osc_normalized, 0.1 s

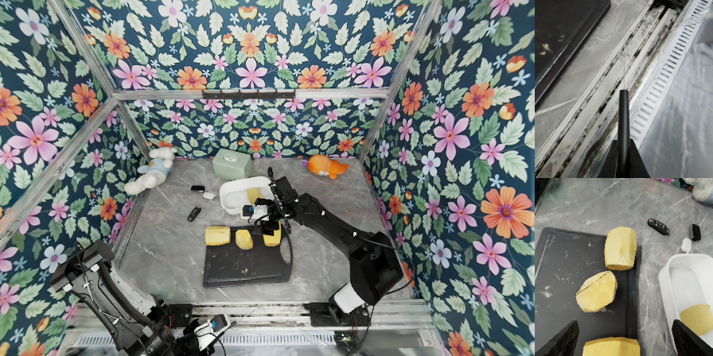R 272 -13 169, 8 72 -69, 97 10 21, 84. L -58 85 92, 33 -58 -74, -87 -50 1, 9. Camera -112 -63 889, 63 0 -78, -1 -100 -1

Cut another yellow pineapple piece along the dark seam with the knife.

[-0.005, 0.018, -0.001, -0.036, 0.008, 0.102, -0.80, 0.000, 0.000, 0.000, 0.000, 0.000, 0.000, 0.99]
